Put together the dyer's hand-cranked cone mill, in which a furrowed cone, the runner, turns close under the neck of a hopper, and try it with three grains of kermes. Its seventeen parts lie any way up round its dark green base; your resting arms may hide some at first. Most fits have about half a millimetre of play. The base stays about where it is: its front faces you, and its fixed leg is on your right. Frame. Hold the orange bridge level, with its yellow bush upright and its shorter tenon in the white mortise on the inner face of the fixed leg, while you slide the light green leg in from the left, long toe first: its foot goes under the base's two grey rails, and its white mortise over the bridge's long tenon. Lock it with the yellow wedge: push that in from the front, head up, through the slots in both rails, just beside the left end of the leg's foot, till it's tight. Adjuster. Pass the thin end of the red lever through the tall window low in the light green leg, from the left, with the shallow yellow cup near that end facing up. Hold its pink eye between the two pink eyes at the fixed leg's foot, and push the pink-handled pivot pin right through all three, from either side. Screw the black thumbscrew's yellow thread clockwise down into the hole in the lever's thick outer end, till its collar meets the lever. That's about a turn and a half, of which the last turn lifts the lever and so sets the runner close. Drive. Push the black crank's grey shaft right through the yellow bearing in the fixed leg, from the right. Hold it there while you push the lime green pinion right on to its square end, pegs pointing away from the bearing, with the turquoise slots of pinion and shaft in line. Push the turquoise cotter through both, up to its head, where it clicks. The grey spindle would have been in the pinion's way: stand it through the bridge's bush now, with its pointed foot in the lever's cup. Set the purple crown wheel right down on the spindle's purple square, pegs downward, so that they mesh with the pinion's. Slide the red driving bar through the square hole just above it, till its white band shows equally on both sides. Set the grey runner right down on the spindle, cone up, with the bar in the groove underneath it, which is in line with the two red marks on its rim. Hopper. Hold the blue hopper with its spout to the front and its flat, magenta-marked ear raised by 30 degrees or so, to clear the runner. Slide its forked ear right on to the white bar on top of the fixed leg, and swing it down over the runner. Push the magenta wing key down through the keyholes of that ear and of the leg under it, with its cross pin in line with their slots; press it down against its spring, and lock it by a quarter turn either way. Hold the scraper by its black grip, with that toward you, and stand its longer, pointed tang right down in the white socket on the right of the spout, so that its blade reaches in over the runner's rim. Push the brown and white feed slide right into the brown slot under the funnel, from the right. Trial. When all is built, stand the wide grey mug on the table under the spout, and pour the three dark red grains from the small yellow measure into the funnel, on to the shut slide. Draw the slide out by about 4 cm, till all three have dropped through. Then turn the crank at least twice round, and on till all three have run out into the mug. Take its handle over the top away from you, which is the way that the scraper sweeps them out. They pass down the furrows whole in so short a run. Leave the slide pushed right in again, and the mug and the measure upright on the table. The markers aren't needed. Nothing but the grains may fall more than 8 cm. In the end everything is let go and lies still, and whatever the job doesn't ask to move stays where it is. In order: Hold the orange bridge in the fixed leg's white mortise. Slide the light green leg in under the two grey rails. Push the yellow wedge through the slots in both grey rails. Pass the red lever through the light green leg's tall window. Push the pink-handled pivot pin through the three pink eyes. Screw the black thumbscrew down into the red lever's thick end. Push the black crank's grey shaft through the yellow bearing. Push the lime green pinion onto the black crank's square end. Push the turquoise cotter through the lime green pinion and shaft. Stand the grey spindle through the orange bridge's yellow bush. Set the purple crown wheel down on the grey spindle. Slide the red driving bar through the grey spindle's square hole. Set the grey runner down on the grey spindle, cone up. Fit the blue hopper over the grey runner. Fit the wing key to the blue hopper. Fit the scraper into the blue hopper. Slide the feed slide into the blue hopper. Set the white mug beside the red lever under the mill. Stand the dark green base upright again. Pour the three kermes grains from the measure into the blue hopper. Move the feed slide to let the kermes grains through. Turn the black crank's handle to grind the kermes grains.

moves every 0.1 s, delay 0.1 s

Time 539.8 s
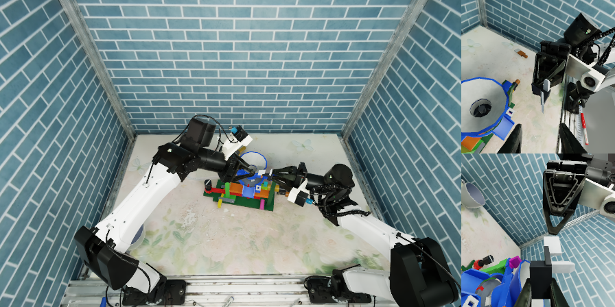C550 R529646351402491519516409538018 L515638347587548507527463411039

L518507501
L520508504502499500500
L519509506
L517509508
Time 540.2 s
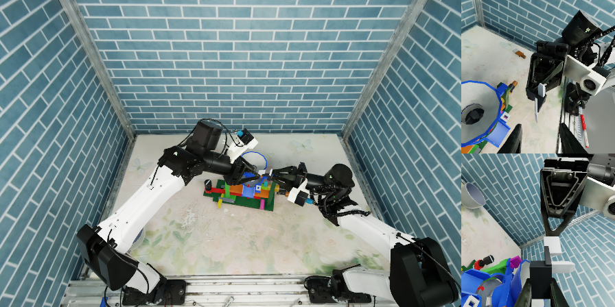C550 R529646351402491519516409538018 L519639345588548507527464410039

L514509509
L511509509
L509509508
L507509507
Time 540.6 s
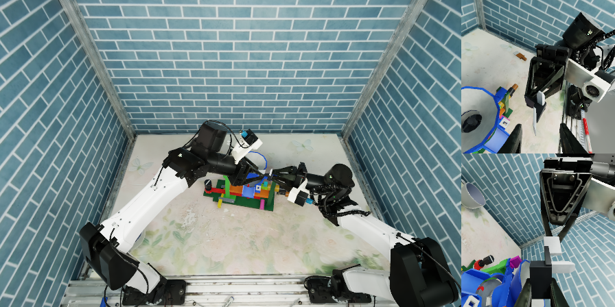C550 R529646351402491519516409538018 L522640346588547508527465410039

L507508506
L506508505
L506509505
L505507504
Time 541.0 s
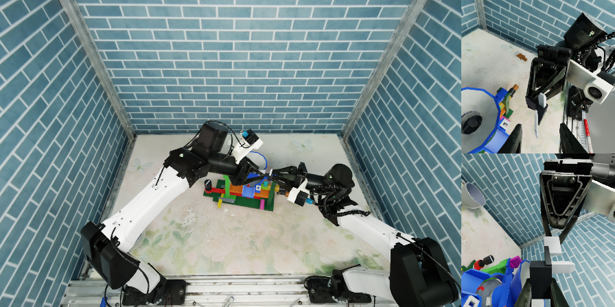C550 R529646351402491519516409538018 L522640346588547509528465410039

L503504503
hold
hold
hold
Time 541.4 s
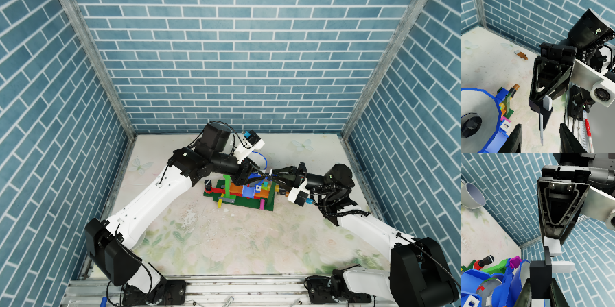C550 R529646351402491519516409538018 L524642348587548508528465411039

L500500500500501500461
L500500499500501500461
L500500499500501500482
hold
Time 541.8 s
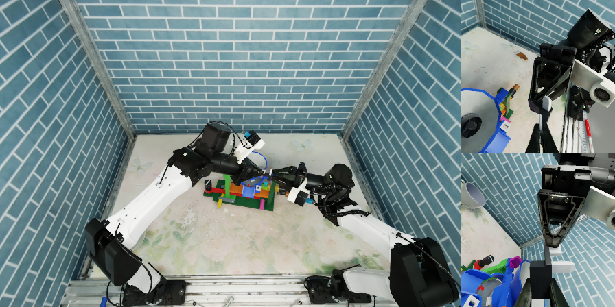C550 R529646351402491519516409538018 L524642348587548508528465411004

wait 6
R501500499500500500529
R500500499500500500529
R500500499500500500524
L499498499
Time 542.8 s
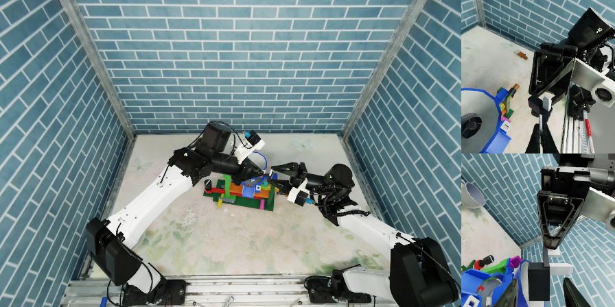C550 R529646351402491519516409538045 L524643348587548508528465411004

L499496499
L499496499
L499496499
L500496499
